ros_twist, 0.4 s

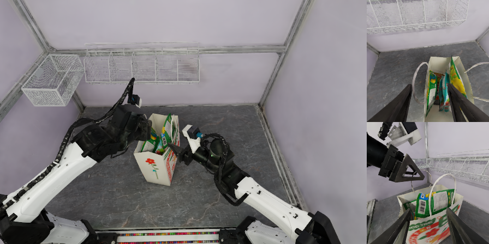R 282 -41 307, 62 79 -2, 79 -62 -1, 65. L 332 91 342, 81 -12 -58, -16 -99 -1, 66. Camera -112 -59 881, 64 -1 -77, -2 -100 0

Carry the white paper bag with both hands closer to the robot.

right_twist: {linear: {x: -0.070, y: -0.089, z: 0.030}, angular: {x: 0.00, y: 0.01, z: -0.01}}
right_gripper: {position: 0.066}
left_twist: {linear: {x: -0.079, y: 0.015, z: 0.079}, angular: {x: 0.01, y: 0.00, z: 0.00}}
left_gripper: {position: 0.066}
